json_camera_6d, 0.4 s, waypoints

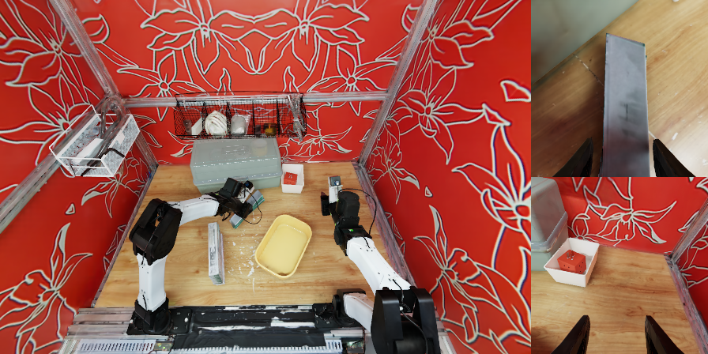R 247 64 828, 2 -46 89, 99 -13 -9, 49. L -91 139 984, 34 21 92, 82 41 -40, 52. Camera 859, -3 -67 -74
{"right": {"position": [0.247, 0.064, 0.828], "rotation": [-0.161, -0.877, -0.452, 0.987, -0.133, -0.094], "gripper": 0.049}, "left": {"position": [-0.091, 0.139, 0.984], "rotation": [0.462, -0.886, 0.031, 0.819, 0.413, -0.398], "gripper": 0.052}}

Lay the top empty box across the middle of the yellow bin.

{"right": {"position": [0.247, 0.064, 0.828], "rotation": [-0.161, -0.877, -0.453, 0.987, -0.133, -0.094], "gripper": 0.049}, "left": {"position": [-0.091, 0.137, 0.983], "rotation": [0.462, -0.887, 0.024, 0.819, 0.416, -0.395], "gripper": 0.038}}
